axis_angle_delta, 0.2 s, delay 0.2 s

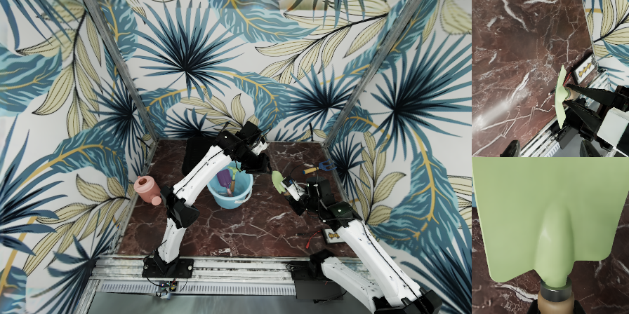R 247 -192 196, 58 34 -74, 68 -71 21, 22. L 301 -79 297, 0 -66 -75, -35 -71 62, 46. Camera -97 47 886, 62 -1 -78, 1 -100 3

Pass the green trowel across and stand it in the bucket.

right position: 0.7 -0.2 1.8; rotation: 0.17 -0.93 -0.32 4.9; gripper: 0.0
left position: 0.3 -0.8 0.7; rotation: -0.72 -0.50 -0.49 3.5; gripper: 4.6
